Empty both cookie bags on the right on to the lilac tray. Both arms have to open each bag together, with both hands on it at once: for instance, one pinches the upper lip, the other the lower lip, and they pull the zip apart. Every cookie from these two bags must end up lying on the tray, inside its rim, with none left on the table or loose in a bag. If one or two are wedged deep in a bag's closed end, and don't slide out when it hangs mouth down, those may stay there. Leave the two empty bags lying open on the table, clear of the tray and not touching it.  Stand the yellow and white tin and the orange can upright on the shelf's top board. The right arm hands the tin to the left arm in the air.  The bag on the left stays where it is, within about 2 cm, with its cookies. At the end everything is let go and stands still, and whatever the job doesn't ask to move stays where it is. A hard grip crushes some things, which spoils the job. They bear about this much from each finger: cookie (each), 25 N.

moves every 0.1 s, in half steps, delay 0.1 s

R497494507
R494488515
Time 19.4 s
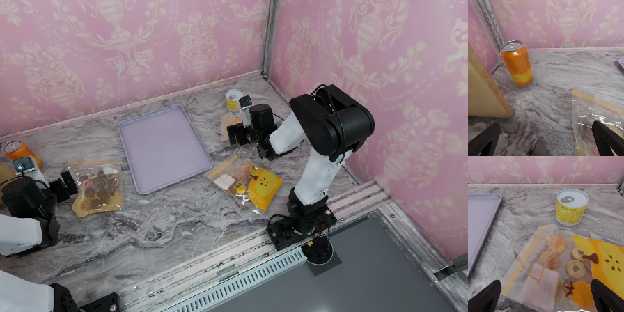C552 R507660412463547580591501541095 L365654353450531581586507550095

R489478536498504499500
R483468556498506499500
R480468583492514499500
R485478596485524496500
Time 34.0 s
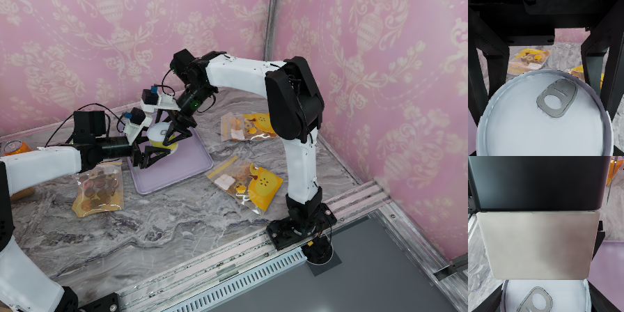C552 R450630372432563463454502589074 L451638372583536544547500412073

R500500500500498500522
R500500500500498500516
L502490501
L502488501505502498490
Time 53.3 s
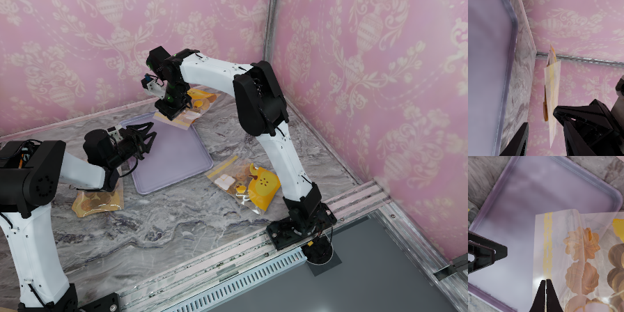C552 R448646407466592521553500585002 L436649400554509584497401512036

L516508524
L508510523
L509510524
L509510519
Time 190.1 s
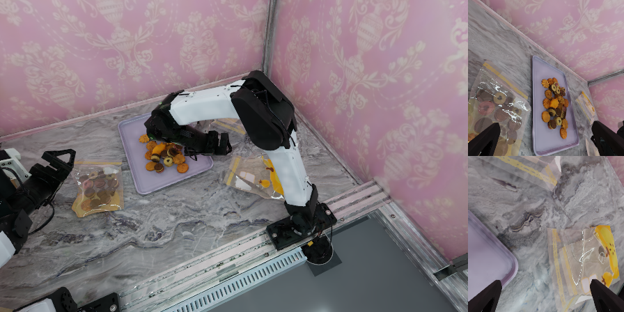C552 R489654379544581538590465473094 L392633349503535593565429525095

R507500499
hold
hold
hold
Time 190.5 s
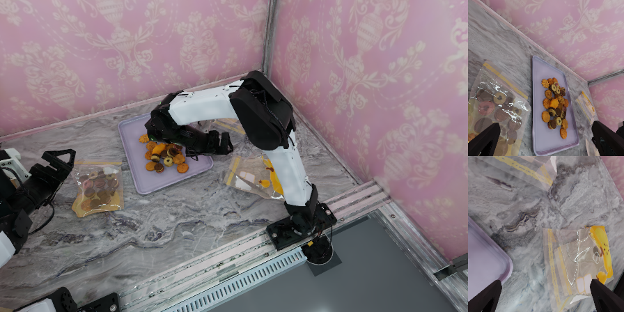C552 R490654378546580538588462473094 L392633349503535593565429525095

hold
hold
hold
hold
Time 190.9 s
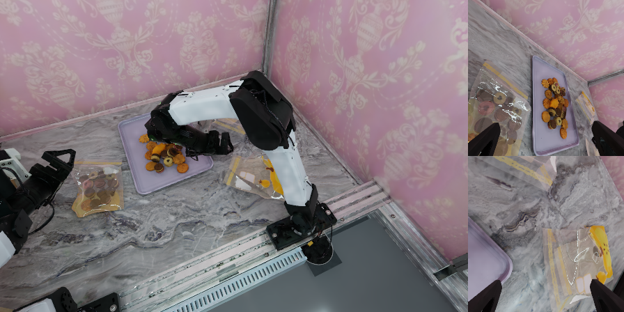C552 R490654378546580538588461473094 L392633349503535593565429525095

hold
hold
hold
hold
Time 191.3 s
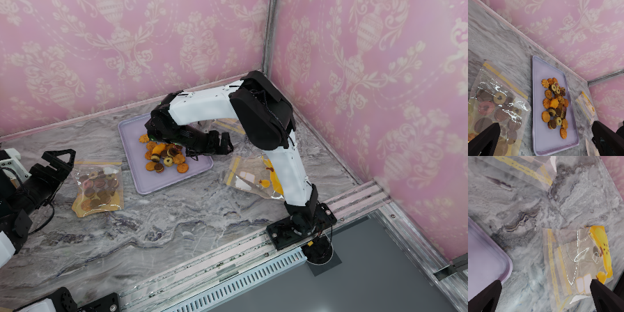C552 R490654378546580538588461473094 L392633349503535593565429525095

hold
hold
hold
hold
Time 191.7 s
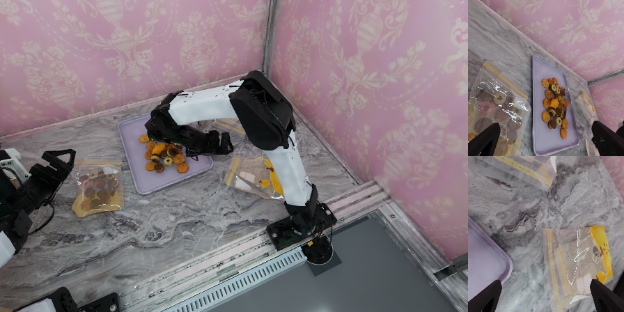C552 R490654378546580538588461473094 L392633349503535593565429525095

done
